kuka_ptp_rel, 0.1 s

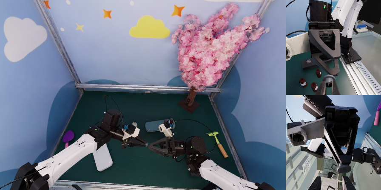R joints 31 64 22 56 -61 93, 173 -42 279, 0 99 12, 14 12 -98, 31. L joints -32 81 58 -14 71 37, 192 -6 268, -29 -94 -20, -95 30 -2, 10. Camera -56 -1 860, 68 0 -73, -1 -100 0

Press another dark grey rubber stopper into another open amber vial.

R: GRIP(31.8)
L: PTP_REL {A1 -0.03, A2 0.08, A3 -0.10, A4 0.62, A5 0.05, A6 -0.49}
L: GRIP(0.0)
